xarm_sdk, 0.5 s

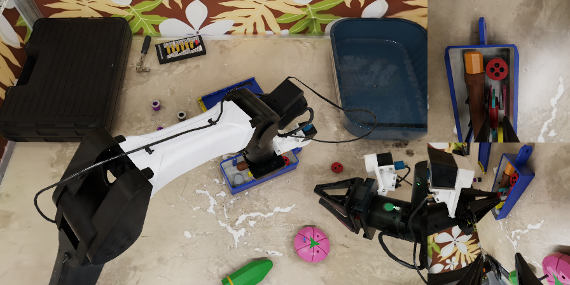R 221 -152 120, 43 75 -50, -25 -43 -87, 36. L 316 -50 55, 11 -18 -98, -92 -40 -3, 15. Camera 18 24 703, 47 5 -88, 3 -100 -4
right.set_servo_cartesian([221.1, -151.8, 119.7, -120.0, 0.1, -30.2])
right.set_gripper_position(329)
left.set_servo_cartesian([316.3, -49.5, 54.8, -178.3, -12.1, -67.1])
left.set_gripper_position(135)

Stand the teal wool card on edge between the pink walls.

right.set_servo_cartesian([220.9, -151.8, 119.5, -120.0, 0.2, -30.2])
right.set_gripper_position(324)
left.set_servo_cartesian([315.8, -49.1, 53.2, -178.2, -12.1, -67.1])
left.set_gripper_position(72)
